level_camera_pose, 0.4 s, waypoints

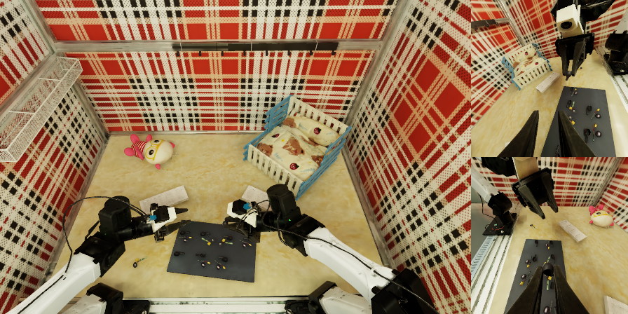R -20 700 324, -91 38 13, 11 -7 99, 15. L -153 678 335, 90 24 36, 27 33 -90, 26. Camera 885, 0 77 64, 100 0 0
R495675331409538513511493599015 L462670334590524536527533410026

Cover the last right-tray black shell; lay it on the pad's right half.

R506703317486595528512474596010 L431694321532582547580504440027
